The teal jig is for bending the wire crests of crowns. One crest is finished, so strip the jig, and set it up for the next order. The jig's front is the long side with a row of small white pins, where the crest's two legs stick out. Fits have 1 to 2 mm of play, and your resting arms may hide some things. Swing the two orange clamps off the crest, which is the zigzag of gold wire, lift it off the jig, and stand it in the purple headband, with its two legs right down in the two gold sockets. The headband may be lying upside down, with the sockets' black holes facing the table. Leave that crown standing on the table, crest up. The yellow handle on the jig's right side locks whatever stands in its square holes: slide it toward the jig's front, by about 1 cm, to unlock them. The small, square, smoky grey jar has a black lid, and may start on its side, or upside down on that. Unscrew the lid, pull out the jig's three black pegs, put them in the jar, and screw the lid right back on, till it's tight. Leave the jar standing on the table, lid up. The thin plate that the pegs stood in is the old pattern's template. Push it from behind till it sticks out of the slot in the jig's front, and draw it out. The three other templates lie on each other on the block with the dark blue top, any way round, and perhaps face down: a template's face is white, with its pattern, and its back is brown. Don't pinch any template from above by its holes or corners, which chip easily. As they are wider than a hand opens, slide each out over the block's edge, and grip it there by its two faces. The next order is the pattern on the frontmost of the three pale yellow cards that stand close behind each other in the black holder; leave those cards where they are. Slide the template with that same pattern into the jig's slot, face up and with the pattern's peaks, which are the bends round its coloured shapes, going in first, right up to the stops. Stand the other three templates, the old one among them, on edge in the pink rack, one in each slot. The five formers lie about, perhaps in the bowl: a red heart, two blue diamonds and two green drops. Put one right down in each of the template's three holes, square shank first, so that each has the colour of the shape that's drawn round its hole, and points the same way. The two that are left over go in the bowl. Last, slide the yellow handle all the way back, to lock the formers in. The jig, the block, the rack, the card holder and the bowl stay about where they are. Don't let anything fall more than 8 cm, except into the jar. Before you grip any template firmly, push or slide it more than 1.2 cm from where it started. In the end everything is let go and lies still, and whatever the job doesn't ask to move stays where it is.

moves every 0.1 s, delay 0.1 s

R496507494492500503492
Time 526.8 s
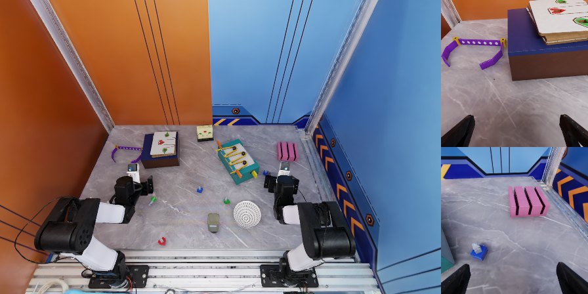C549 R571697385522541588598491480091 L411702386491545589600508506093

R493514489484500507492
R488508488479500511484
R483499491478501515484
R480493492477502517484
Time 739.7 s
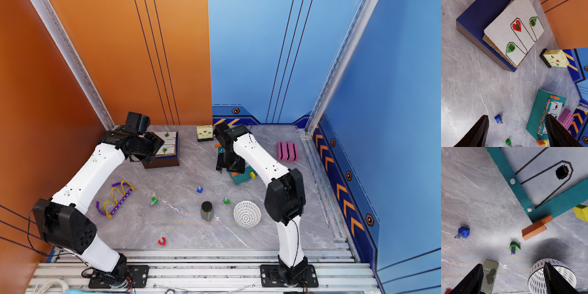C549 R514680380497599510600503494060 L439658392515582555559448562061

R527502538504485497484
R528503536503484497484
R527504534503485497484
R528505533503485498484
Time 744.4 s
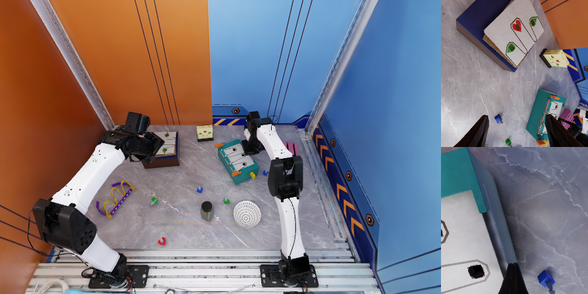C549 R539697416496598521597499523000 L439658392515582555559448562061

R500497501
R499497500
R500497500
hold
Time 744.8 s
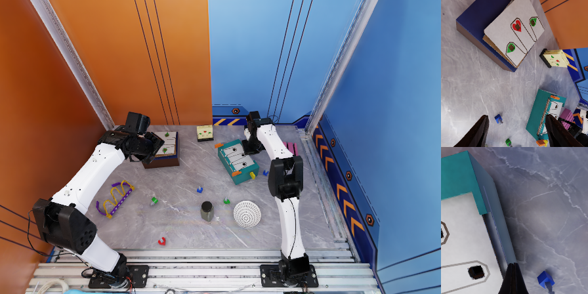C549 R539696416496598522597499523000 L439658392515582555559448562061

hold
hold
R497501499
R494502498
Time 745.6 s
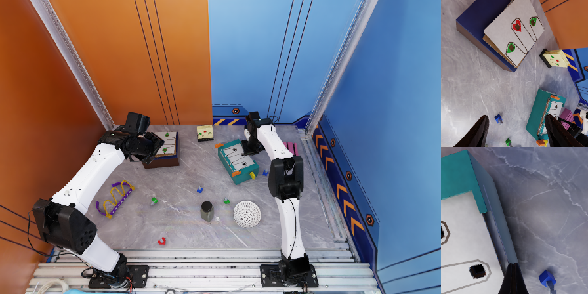C549 R538696416496598521598499522000 L439658392515582555559448562061

R496501499
R498500500
R498500500
R498500500
R498500500
R498500500
hold
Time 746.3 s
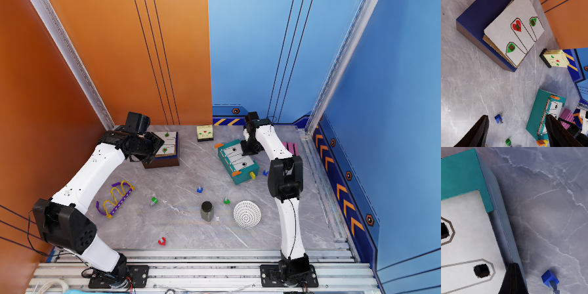C549 R537696415496598522598499522000 L439658392515582555559448562061

R495500499
R493501498
R491501497
R491502496
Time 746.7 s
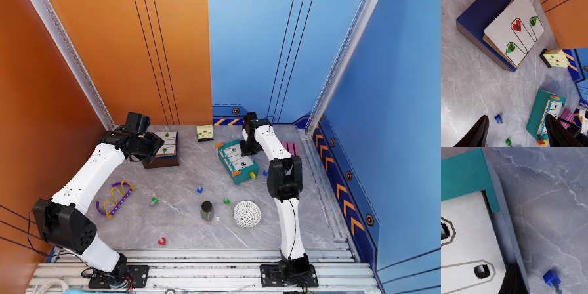C549 R535696415496598522597499523000 L439658392515582555559448562061

R493502496
R494503495
R493503495
R493503495
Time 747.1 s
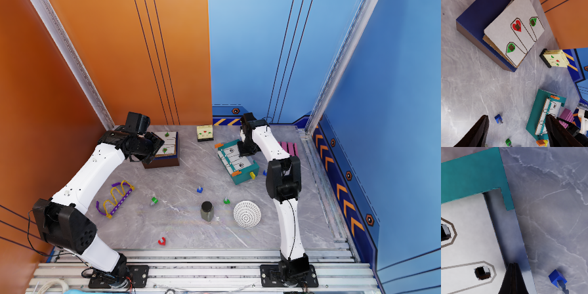C549 R533696414496597522597498522000 L439658392515582555559448562061

R495503496
R498503497
R500503498
R501503498
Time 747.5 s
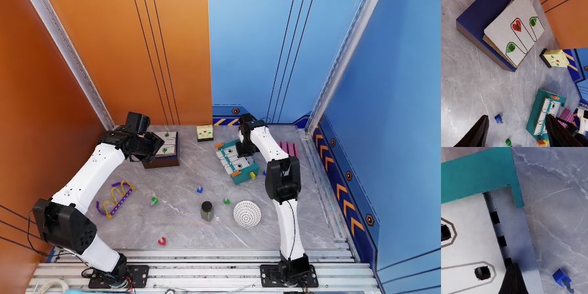C549 R532696414496597523597498522000 L439658392515582555559448562061

R501503498
R501503498
R501503498
R501503498
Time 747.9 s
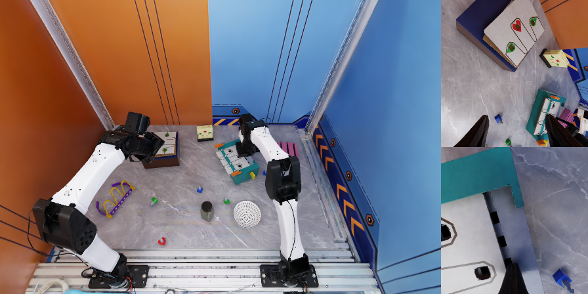C549 R532696414496597523597498522000 L439658392515582555559448562061

R501503498
R501503498
R500503498
R501503498
R500503498
R505497492494500500500
R509490486491499500500
R506479493494500500500
R501472504500501501500
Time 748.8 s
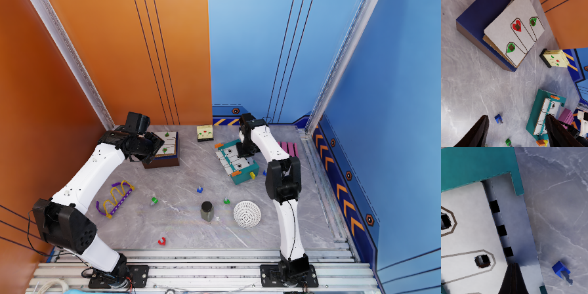C549 R533690411496598519598500522000 L439658392515582555559448562061

R488474501503500501530
R476479491502499500530
R468486482501499500520
R461482478503497500500
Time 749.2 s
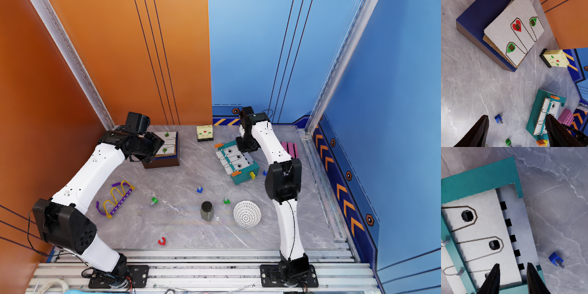C549 R528686409495598520597501522029 L439658392515582555559448562061

R464477478505498500500
R467477481506498501500
R468480484507499501500
R467486484507499501500
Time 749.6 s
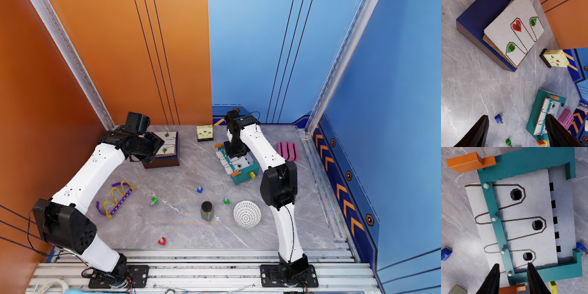C549 R515682399493598519596502527029 L439658392515582555559448562061

R465491484507499501500
R464493485507498501500
R464493486508499501500
R464495487508499502500
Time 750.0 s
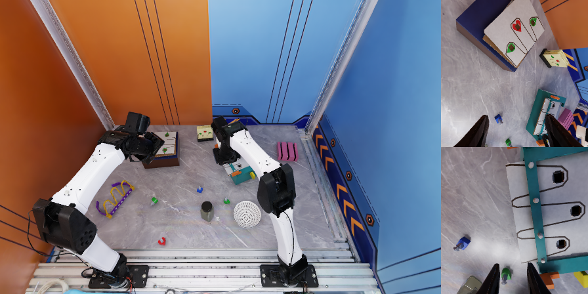C549 R503683390492598519595502532029 L439658392515582555559448562061

R465498487508499502500
R464499487509498503500
R475496496508500503500
R476498496508499502500
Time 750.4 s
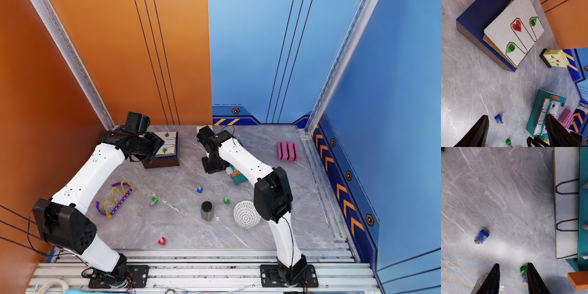C549 R492687381491598519593502536029 L439658392515582555559448562061

R474501495508499502500
R472507490507498501500
R476504493506498502500
R478503495506498502500
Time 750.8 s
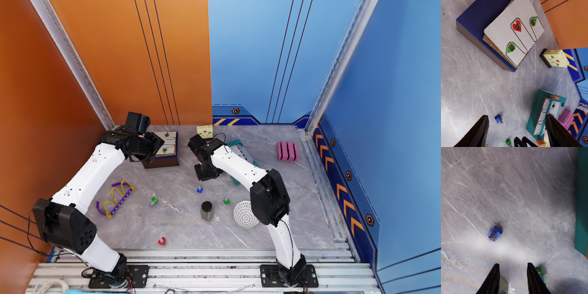C549 R485691375490598519592501539029 L439658392515582555559448562061

R482504499506499502500
R485506499505499501500
R486505500505499501500
R486504501505498501500
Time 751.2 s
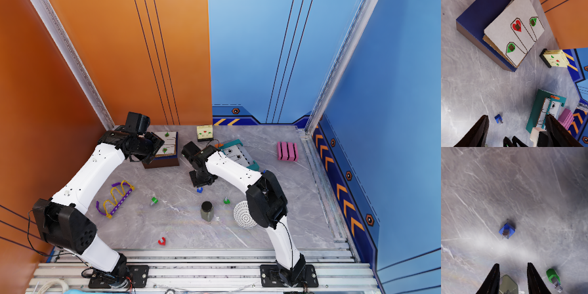C549 R482694372490598519591501541029 L439658392515582555559448562061

R490505504505499500500
R493506507505500500500
R495507509504501500500
R496509509504501500500
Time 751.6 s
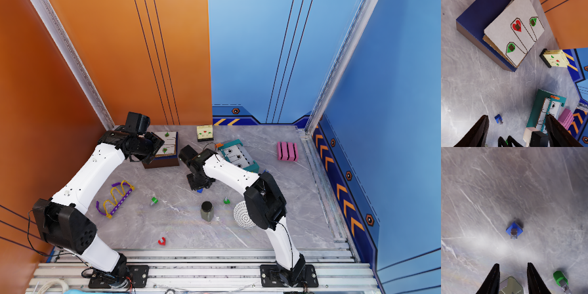C549 R480696371489597520591502542029 L439658392515582555559448562061

R496510509504500499500
R497510509503500499500
R496507509503500499500
R496507509503500499500
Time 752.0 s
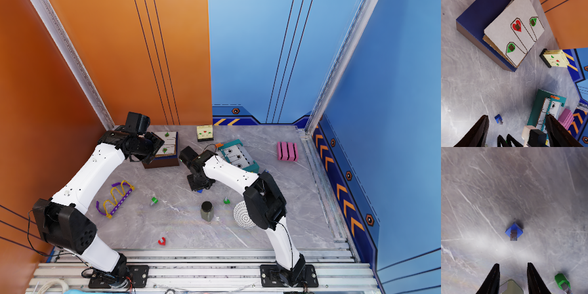C549 R480697371489597520591502542029 L439658392515582555559448562061

R496507508503500499500
R496507508503500499500
R497507508503500499500
R497507508503500499500
R498507507
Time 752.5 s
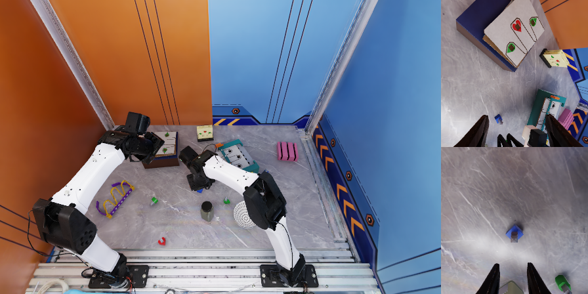C549 R479697372489597521591501542029 L439658392515582555559448562061

R498506505
R499503503
hold
R499498500
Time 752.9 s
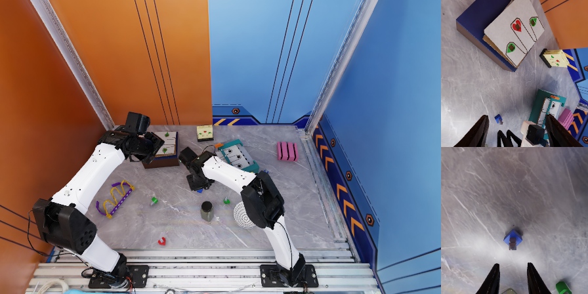C549 R479699373490597522591500541029 L439658392515582555559448562061

R499498500
R499498500
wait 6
R498506504
R496513506501500501500
R495516508
R496519507
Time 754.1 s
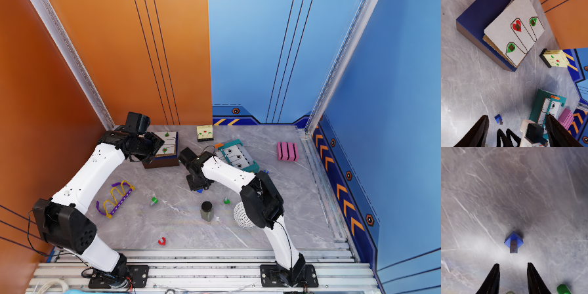C549 R478701374489597523591500542029 L439658392515582555559448562061

R499519505
R501518503
R502518501
R503518500
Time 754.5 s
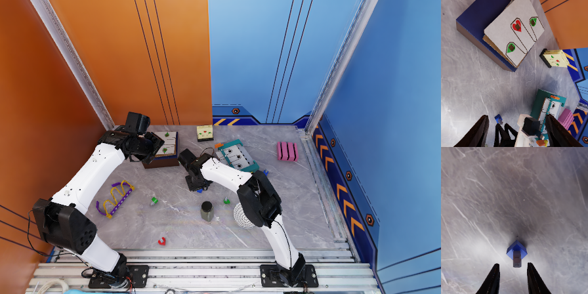C549 R477704375488596524591501542029 L439658392515582555559448562061

R503518500498500498500
R504518500
R503516500
R503512500
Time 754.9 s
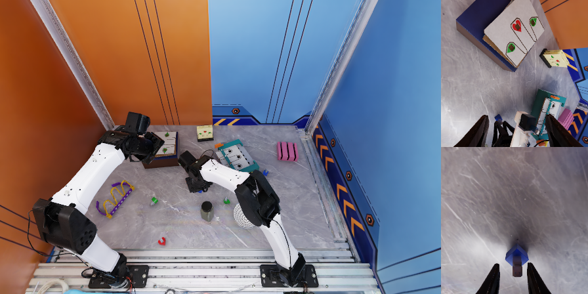C549 R477707375489597523591500542029 L439658392515582555559448562061

R503509500
R503508499
R504508499
R504508499
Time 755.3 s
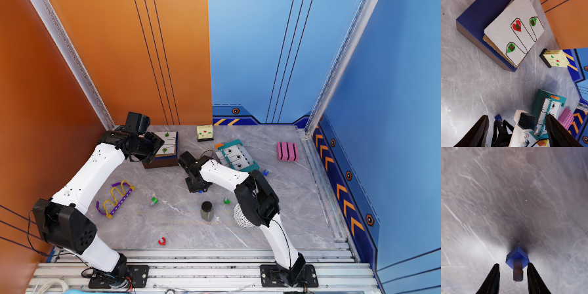C549 R476707375489596524591500543029 L439658392515582555559448562061

R504509499
R504508498
R503507499
R502503500
hold
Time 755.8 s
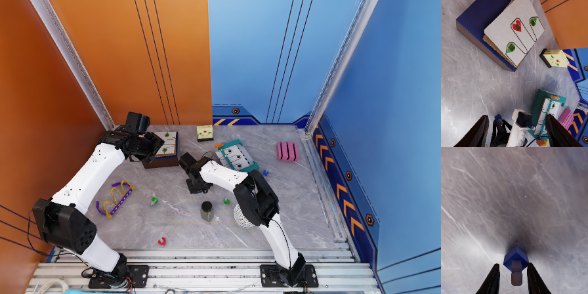C549 R477710375490597523591499543029 L439658392515582555559448562061

hold
R500499500500500500492
R500499500500500500492
R500499499500500500484
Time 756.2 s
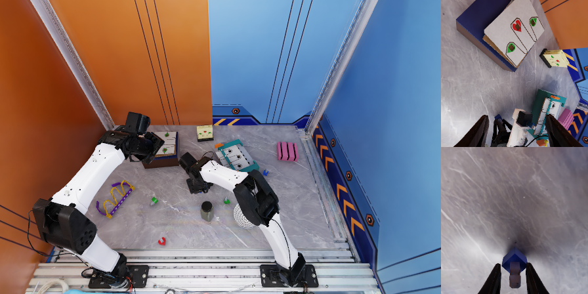C549 R477710375490597523591499542023 L439658392515582555559448562061

R500499499500500500486
R500499500500500500489
R500499500500500500492
R500499499500500500495
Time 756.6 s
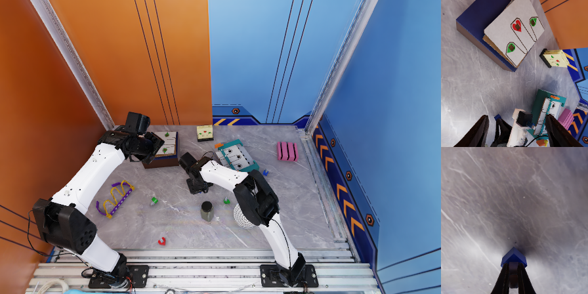C549 R477710375490597523591499542009 L439658392515582555559448562061

R500499500500500500495
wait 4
R503489497498499499492
R505479494497499497492
R512466491498499498492
R517455491500499501492
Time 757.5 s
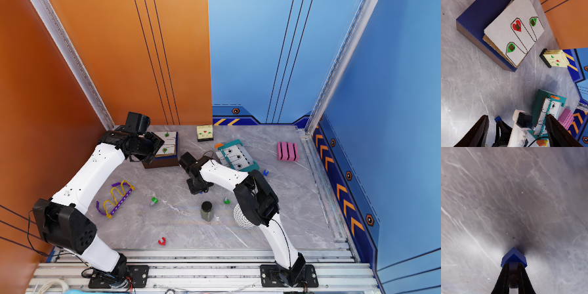C549 R479708374493598520590498543010 L439658392515582555559448562061

R530448485
R540442481502499503492
R542449477502499503492
R539461476502499503492
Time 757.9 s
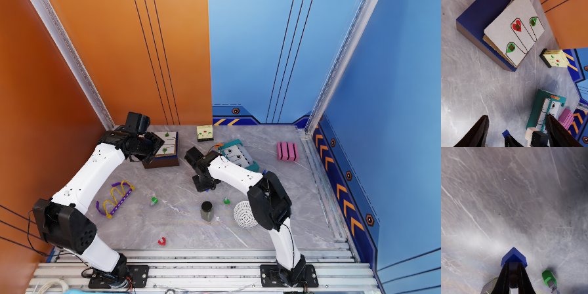C549 R490694370492597522591498542010 L439658392515582555559448562061

R534473477
R533481476
R533483475
R532484475501498503492
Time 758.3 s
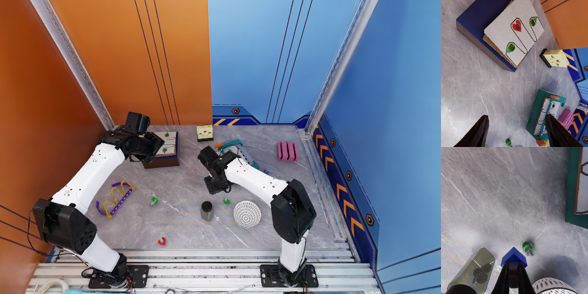C549 R502689362492597522591498542010 L439658392515582555559448562061

R532487474502498503492
R532492474502499503492
R529496475502499503492
R527501477503499504492
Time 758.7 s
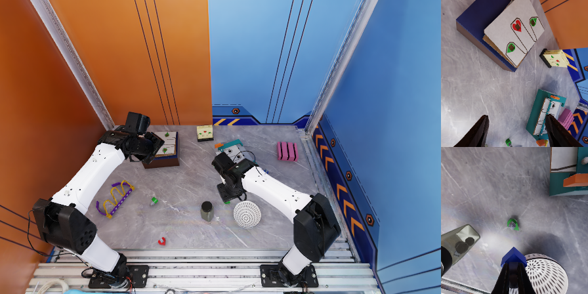C549 R514687353493597522590497542010 L439658392515582555559448562061

R526505478504499505492
R522506481504499505492
R514510488505500506492
R507515494507500507492
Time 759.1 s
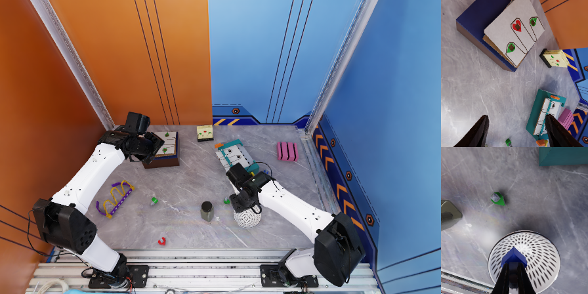C549 R524692345491597524591498542010 L439658392515582555559448562061

R504522496504500505492
R501522498503499504492
R497517502502499503492
R495513503502499503492
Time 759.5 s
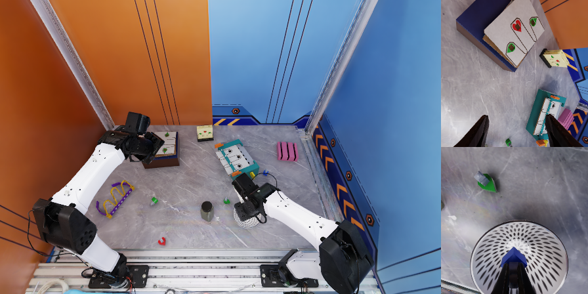C549 R527700342491597524591498542010 L439658392515582555559448562061

R495511502
R496512501501500502492
R497511500
R497510501500500501492
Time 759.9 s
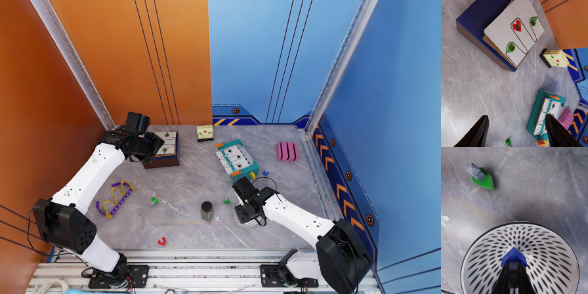C549 R527704342491597524591498542010 L439658392515582555559448562061

R497506501
R497507500
R497507499499500502492
R498508499
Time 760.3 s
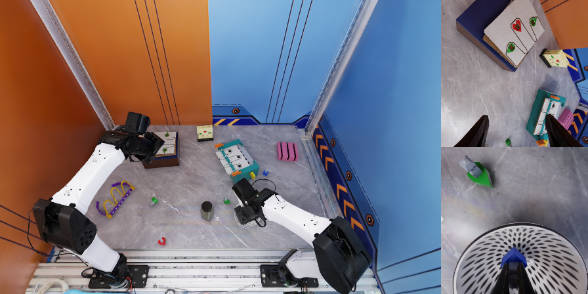C549 R528706342492597523591498542010 L439658392515582555559448562061

R497505500
R497503500
R497501501
R497501500
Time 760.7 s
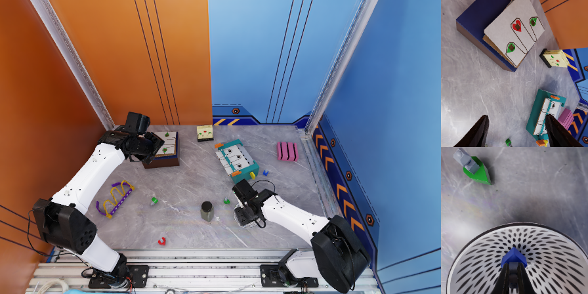C549 R528707342492597523591498542010 L439658392515582555559448562061

R497501500
R497501500
R498501500
hold
hold
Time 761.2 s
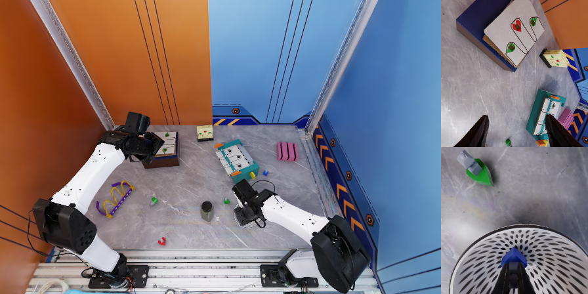C549 R527707342490597523591499542010 L439658392515582555559448562061

hold
hold
R505502494497500497514 L511496507506502495500
R510504487494500495514 L523493515512504489500
R508489488496500496511 L535496517516507484500
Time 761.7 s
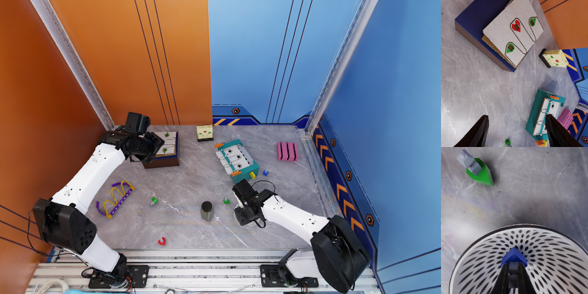C549 R527707341491597522591499542021 L440659393518581556558445561061

R505473490498500498500 L543495516520509480500
R502471495 L535489514517507483500
R498463501504500502500 L538489514519508482500
R498464501504500502500 L541489514521509481500
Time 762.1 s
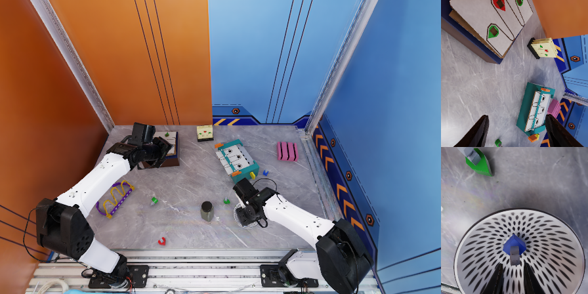C549 R528702340492598521591499542022 L450663395532571563553432551061

R499471500503500501500 L536492509517508484500
R499478500 L538493509517509482500
R500487498 L541490511520510480500
R500490498 L536493508518509483500
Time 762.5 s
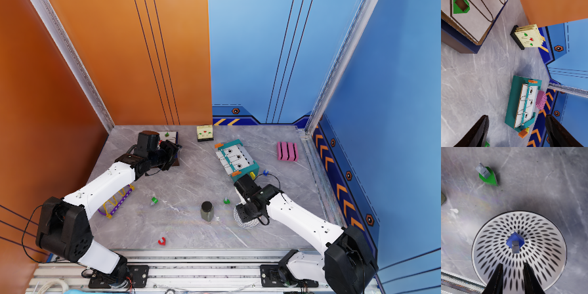C549 R528697340491597522591499542022 L460668396546558568545419538061

R499490499 L540497506518510482500
R498490500 L542498509519510481500
R498490500 L535500508515509484500
R498490501 L534502506514509484500
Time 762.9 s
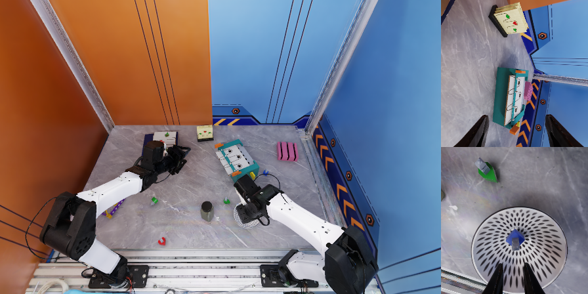C549 R528696339491597521591499542022 L470674395558544568536411527061

R499493502 L534496506516509483500
R500497501 L537499503518510482500
L539505501517510482500
L538505500517510481500
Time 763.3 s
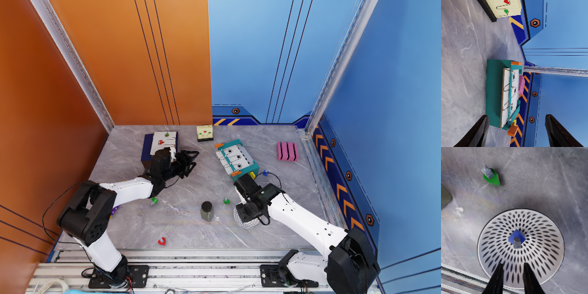C549 R528694339490597522591500542022 L481681396569528567524404515061

L537502500517510481500
L535503499516510482500
L532506498514509484500
L525498499512507487500
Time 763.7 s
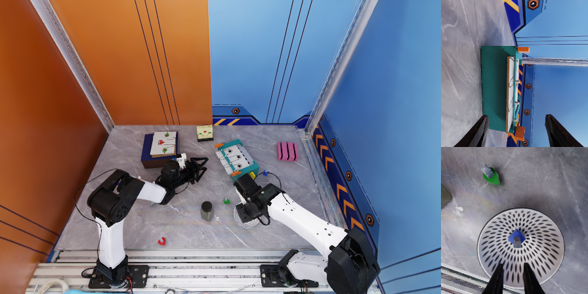C549 R528694339490597522591499542022 L489691396576517563514401509061

L522494502511506489500
L520491504510505490500
L519496504509505492500
L517503501506505494500
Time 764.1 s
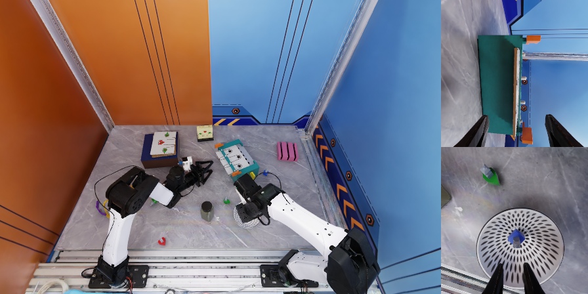C549 R528694339490597523591499542022 L494694397579509561508400504061

L515504500505504495500
L512498500505503496500
L511493502506503496500
L511490504506502496500
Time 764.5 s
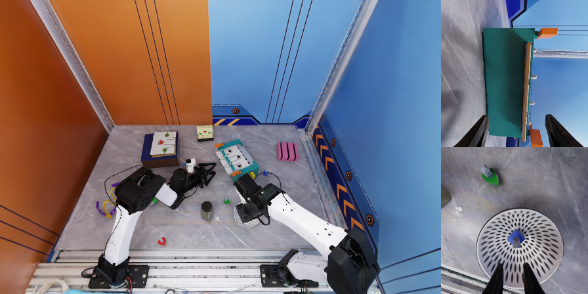C549 R528694339491597523591499542022 L497697397580507560506400503061

L512491506506502496500
L513493505505502496500
L513495504504502497500
L511495504504501497500
